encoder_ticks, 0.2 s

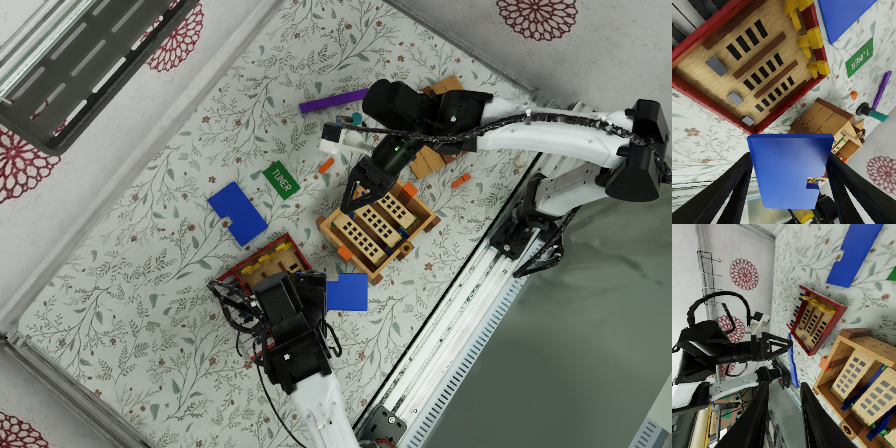R joints 20 87 69 -33 -51 39, 306 -53 235, 13 86 -49, 10 -50 -86, 31. L joints -28 87 63 -46 15 -67, 272 108 131, 17 -39 -90, 54 -73 42, 74. Camera 219 106 985, 11 -15 -98, -81 -59 0
2271,3039,2836,1673,1471,2491,31,1729,3034,2768,1519,2224,1287,74

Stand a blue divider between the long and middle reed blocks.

2285,3063,2931,1498,1532,2377,31,1725,3093,2860,1577,2302,1360,64
